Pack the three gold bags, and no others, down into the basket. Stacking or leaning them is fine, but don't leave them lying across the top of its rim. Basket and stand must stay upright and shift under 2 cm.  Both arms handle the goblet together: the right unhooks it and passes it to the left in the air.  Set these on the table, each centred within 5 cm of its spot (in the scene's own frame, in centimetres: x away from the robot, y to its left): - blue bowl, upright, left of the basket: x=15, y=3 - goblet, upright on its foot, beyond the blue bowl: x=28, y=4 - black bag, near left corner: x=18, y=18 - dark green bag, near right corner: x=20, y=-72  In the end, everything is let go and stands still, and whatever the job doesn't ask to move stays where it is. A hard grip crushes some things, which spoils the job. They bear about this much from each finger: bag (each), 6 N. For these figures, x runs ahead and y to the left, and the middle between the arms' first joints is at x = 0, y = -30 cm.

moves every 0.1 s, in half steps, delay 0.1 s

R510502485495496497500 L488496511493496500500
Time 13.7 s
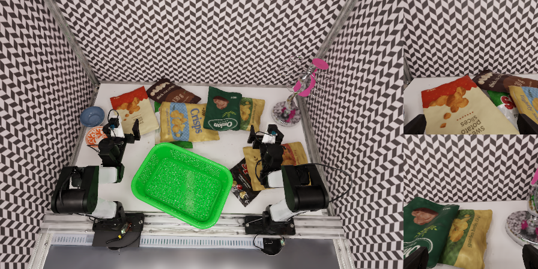C559 R570710387503508600600500497090 L423704391508503600600501492090

R521502473492494494500 L473492521486494502500
R526504462480486486500 L458494536471486504500
R519508462469476481500 L444496546459480506500
R512522462458468476500 L436518550441474508488
R506538463450462474500 L428546547425470509488
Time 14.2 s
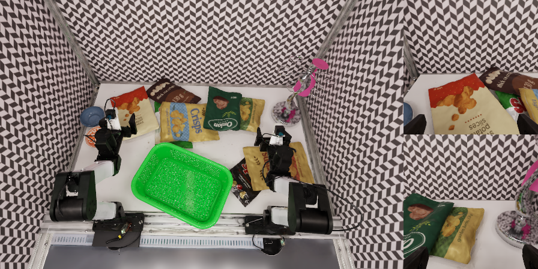C559 R577707382501513599600495500090 L418701397502514599600501498087

R502548462443458473492 L421566543415464509483
R501550457439456472492 L418582538408462509489
R499548448437454471481 L417592528405462510484
R501546442437452471485 L417588518407462511489
R503546433436450470477 L421578508414464511484
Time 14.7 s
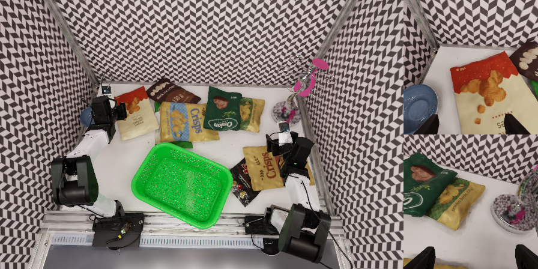C559 R583709377489542590595479521072 L406705412482553583598509515061

R503546426431446469484 L426570502418466509489
R507552420427444468476 L431566494424468508484
R510552412424442466484 L435562489427468507489
R510554405422442465477 L442562482431468508492
R513552402421442462484 L448560476434470507500
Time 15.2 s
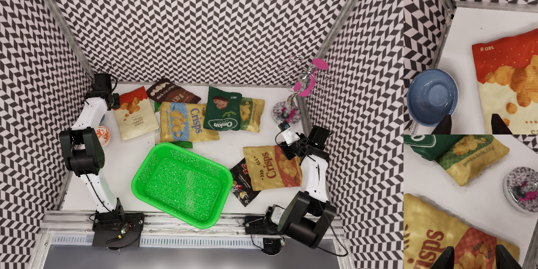C559 R590713369482575564580473554035 L394715421467580550594523525038

R516556404421444462491 L455564466437470507500
R520558409420444461500 L460564460439472506500
R512566423421446459500 L470548452452478506500
R504568439423446461500 L478530448465484505500
R500546451442460472500 L484514450476488503500
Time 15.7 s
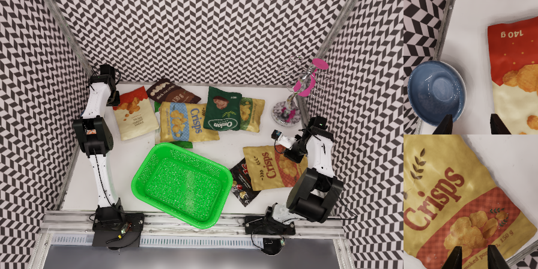C559 R595723359491597520552487585023 L389725423460589521590533528036

R506520460464478482500 L484500467487492505500
R507498469481490492500 L483498479492492504500
R501492474488494496500 L484496484494494505500
R498492479490496500500 L486496488495494504500
R494492481492496501500 L490500493
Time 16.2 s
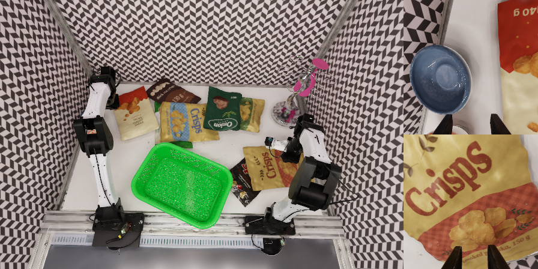C559 R595728356500600503540497592023 L387725418458590514589537528036

R494494484493498503500 L495504497
R495496487494498501500 L500512497
R496496492 L503512500
R498496496 L502506501
hold
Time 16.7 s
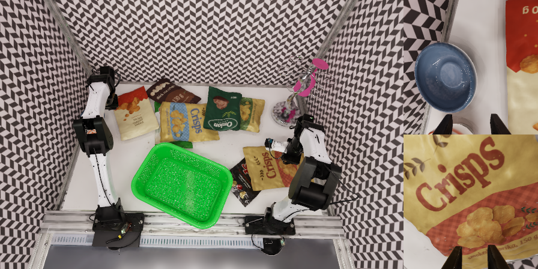C559 R595728354500600499539501592023 L386725418457590512588538529036

hold
hold
hold
hold
hold
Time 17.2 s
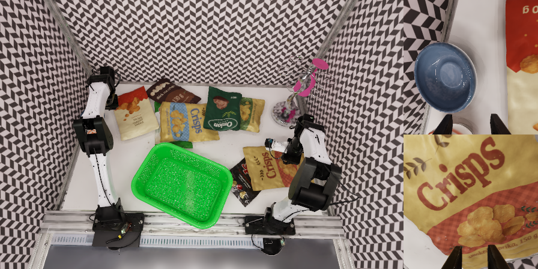C559 R595727354500600499539501592023 L386725418457590512588538529036

hold
R504524501500500503500 L492518504
R507544500502500504500 L481536509
R509562501504500505500 L471558514
R507574500503500507500 L462576515
R505566506503500507500 L465572515
R503556510503500507500 L474558516
R500546510 L483540517506504499500
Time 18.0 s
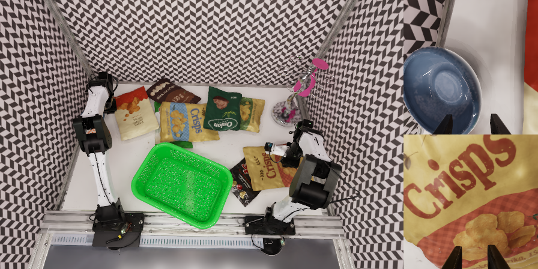C559 R596735353499600500538500592023 L381736418457590509587539530036

R497544508 L487532518506506499500
R495546504 L492522514504504498500
R494546501 L498516510
R496538499 L500510507
R494530498 L501506508
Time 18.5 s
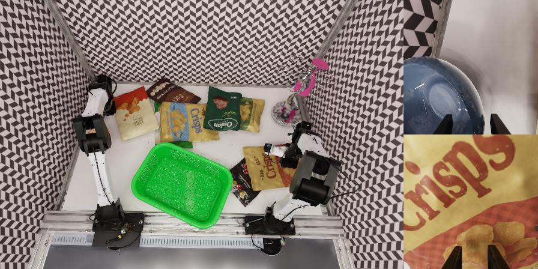C559 R597740355499600502538498592023 L378740420456589511587539530036

R493524495 L503504507
R492522494497500505500 L503504507
R493524493495500507500 L501504506
R491522491495500507500 L500504503
R493520493497500505500 L500504500
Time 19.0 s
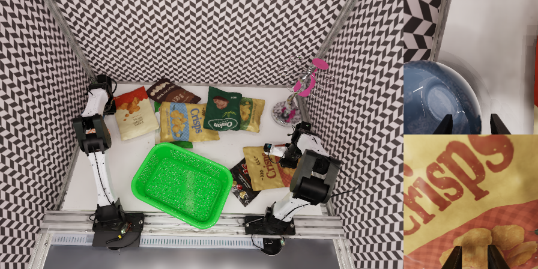C559 R597741355499600502538498592023 L378741421457590512588538530036

R496510495 L501504498
L501504498
L502504497
hold
hold
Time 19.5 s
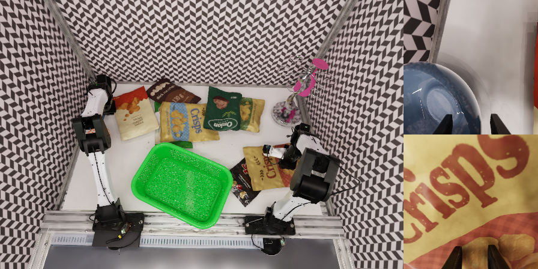C559 R596743355497600502538500593023 L378741421458590512588537530036

hold
hold
hold
R500502500500500500485 L500496500500502500485
R500504500500500500485 L500496500500502500485
R500504500500500500493 L500496500500500500482
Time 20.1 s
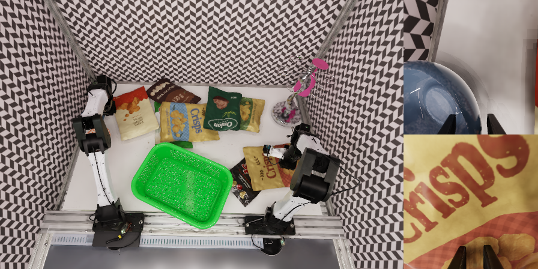C559 R596743355497600502538500592011 L378741420458590512588537529026

L500496503502500501489
L500496503502500501494
L499496502
R500484500 L497478500
R500464500 L498462499
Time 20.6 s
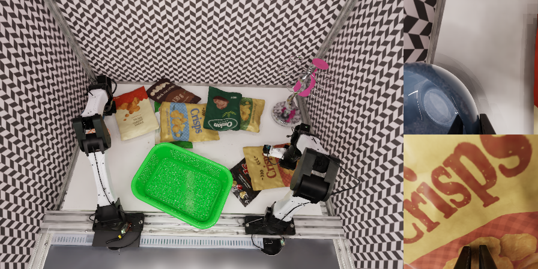C559 R596743355497600502538500592006 L379742420458590512588537529015

R500430500 L499428492502500501506
R500396500 L498394489
R502406501 L496366485
R497436493 L495348482507500505500
R493470483 L494374481505498503500
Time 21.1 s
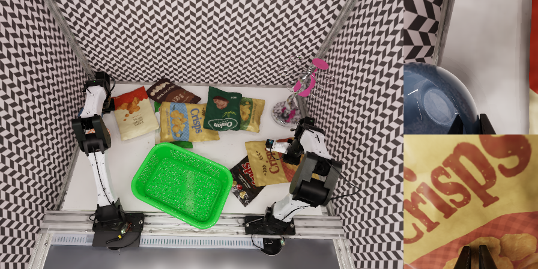C559 R597733357498600504538497592006 L379734419459591510589537528015

R494484484494500501500 L494402481505498503500
R497482490 L494432484
R497482493 L494450484
R498484499 L492450490505500503500
R500484503 L492448494509500504500
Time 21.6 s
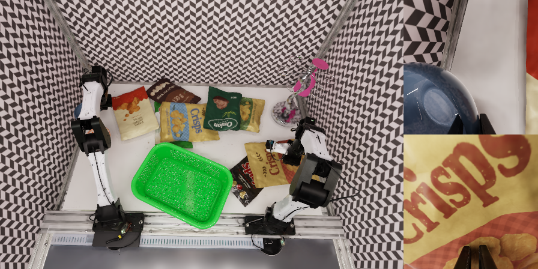C559 R596732354496600500538501592006 L379727418460591509589537527015

R501488506 L492448497509500504500
R502494504 L493456500509500504500
L496476502505500503500
hold
L499510502
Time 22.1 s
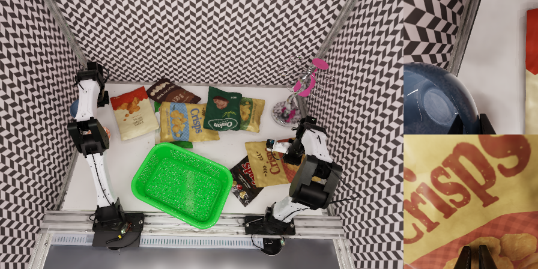C559 R596730355497600501538500592006 L379719417459590513588536530015

L499510502
L499510502
L498510503
L499510502
L499510502
L500510503
L500512503
L500510503
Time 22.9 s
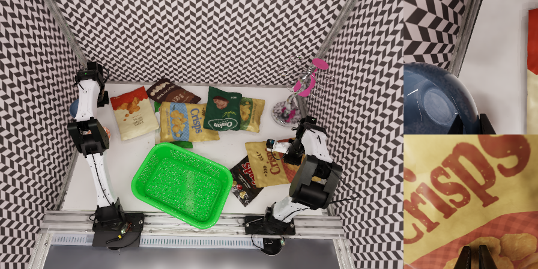C559 R596730354497600501538500592006 L378719417458590513588537530015

L500510503
L500506503
hold
hold
hold
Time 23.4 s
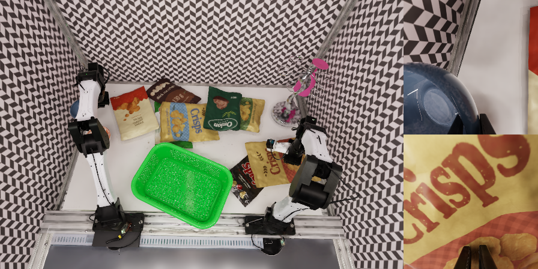C559 R596730354497600501538500592006 L378720417458590512588537529015

hold
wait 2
R500476500500504500500 L510492482500494500500
R500452500500508500500 L520484465501488498500
R486420495499512502500 L535484429501476498500
R471402485497516500500 L549466402506468499500
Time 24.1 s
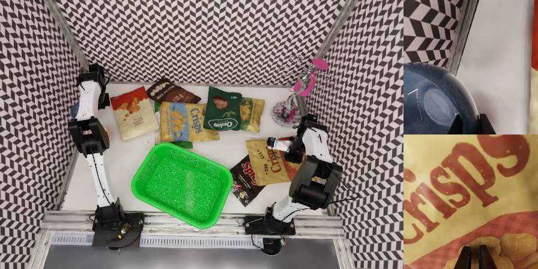C559 R597726356498600503539498592006 L379723414458590508588538530015

R431404466493520503500 L561448384513460502500
R395414451490522503500 L566442378517456504500
R365438438487526505500 L564454369517450504500
R358452435488532504500 L565470362513448502500
R357466436489536502500 L563484354509446501500
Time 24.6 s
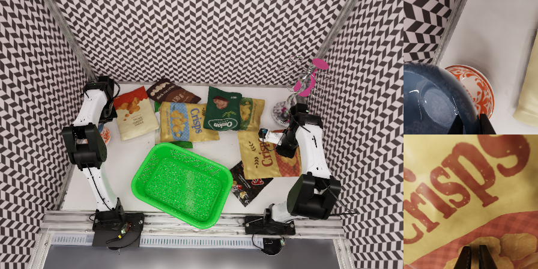C559 R580709354499600506545495589006 L392718392457590501580537548015

R359476440490540500500 L565488348506444502500
R361486444490544500500 L567492342504444501500
R363490448491546499500 L567494334502444501500
R362492453494548498500 L566502329498442499500
R362496457495548497500 L565508326496442499500
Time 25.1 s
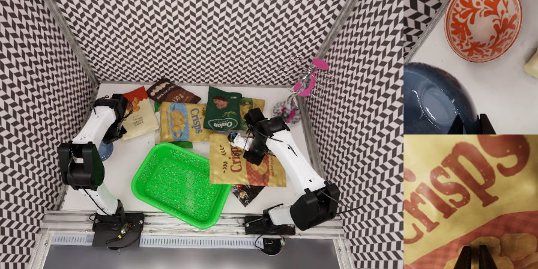C559 R548704344498600503554499584006 L405717367457590495563534570015

R362506460495548497500 L560522337492444497500
R364510461496548495500 L554532350491448496500
R363514465498548496500 L535548383491454496500
R359516468498546496500 L521558410491458496500
R358526469500544497500 L512566438491468496500
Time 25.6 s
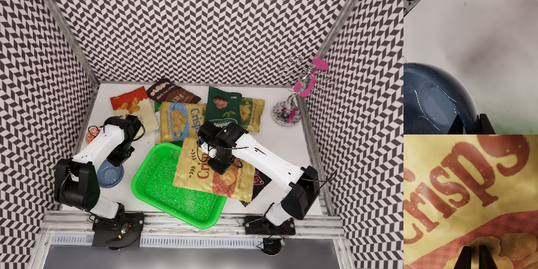C559 R518705335499600500567500574006 L415723346460590486544532584015

R358532469500542497500 L510572458492478497500
R373548472501536498500 L507570466491486496500
R384558478503530500500 L506568467490490498500
R422576487503524500500 L506554467490492498500
R447588495503516500500 L504542466488494496500
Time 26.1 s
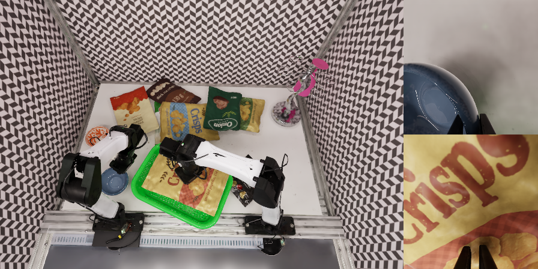C559 R492713328502600498578500562006 L416735344461591484536531588015

R474604502503512502500 L504534463488494496500
R488622504503508500500 L504534459485496497500
R489616505 L502526455485496497500
R483600507 L500518454482496497500
R483578507504502505500 L502510455482496497500
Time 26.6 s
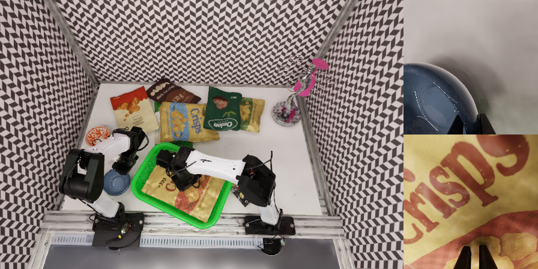C559 R489732327503600498582499558006 L416740345461591486535529589015

R487564505504502505500 L502508455482496497500
R490546503 L502508455482496497521
R494534501 L502506455482496497521
R497522500501502498517 L501506457485496497513
R504520498501502496517 L502502465487496498500
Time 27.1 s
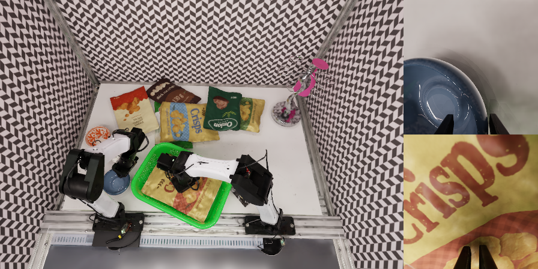C559 R487739328500600499582501557010 L416741343462591483535531588034

R507520497501500496510 L502500477491496499500
R507520497 L502498487
R507520497 L500498493
R508518496
R505512496
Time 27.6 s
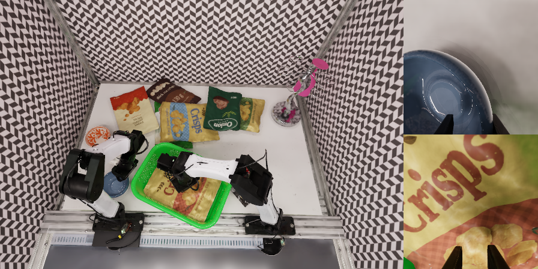C559 R487740328500600500582500557022 L416741339463590478534535587035

R504506498
hold
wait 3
R497488500
R497478500
R494468501 L500490503
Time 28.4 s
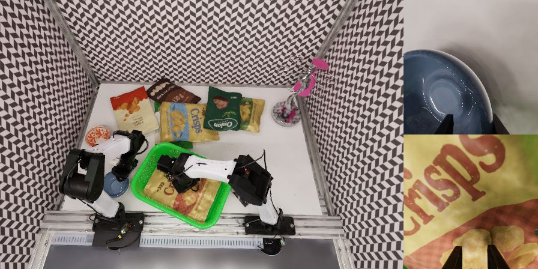C559 R487741327501600500582499557022 L416741339463590478534535587035

R493458503 L502480504
R490452503 L504470505
R493450503 L506460509
R503434507503502500500 L507454515
R509418511506504502500 L507452515506500499500
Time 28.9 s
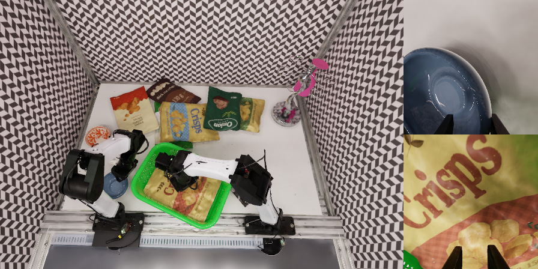C559 R486737328501600500582499557022 L417739338462590476534537586035

R534392524514508505500 L512436514507512497500
R559370538520512509500 L520420514509524494500
R584358554526514511500 L546398518510546490500
R607366567529518511500 L568384518511562488500
R627390569528516505500 L599392515509576487500
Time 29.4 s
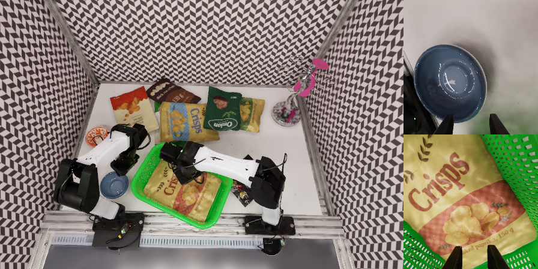C559 R492718334496599510585498552022 L422725341462592486546532583035

R634408567526514501500 L617404511508580486500
R635416565526510501500 L632424507506580485500
R632418566528508502500 L641438508506578485500
R633420564529508503495 L650456509506578485500
R632422566531506505495 L655470513508578486500
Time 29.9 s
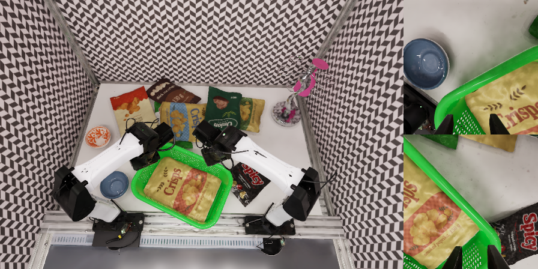C559 R517701348494596527592494539022 L448708342470595511585522548035

R631426564529504503494 L659478516510580482495
R628428565531504505500 L669480520512580479495
R621430568531502507500 L678484524513582475495
R617432567533500508500 L686486527514584473500
R613430569533498508500 L690490525515586471500
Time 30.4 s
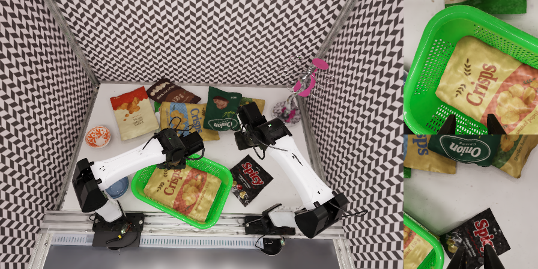C559 R546689360497590543597491524016 L476706341484596525599516500030

R609428571535496510500 L695490524515588471500
R607422574536494511494 L699490522515588469500
R606410579542494510494 L702490522515590469500
R604408585545494509500 L703492520516590467494
R603412587543494508500 L705492517516592467494
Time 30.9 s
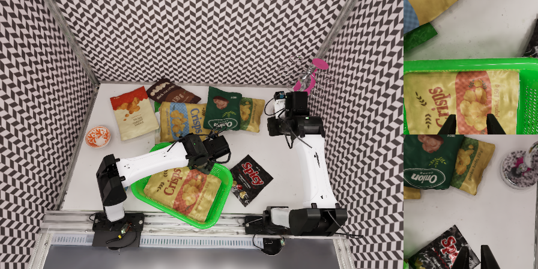C559 R574680372499583556599493512010 L506708341507595529587509451028

R605414588543494508500 L708496516515594464495
R606410589544494507500 L709498515515596464500
R607408587545496505500 L704510511515594464500
R610408587547498503500 L700518508515594464500
R611410585547498503500 L669534503513576468500
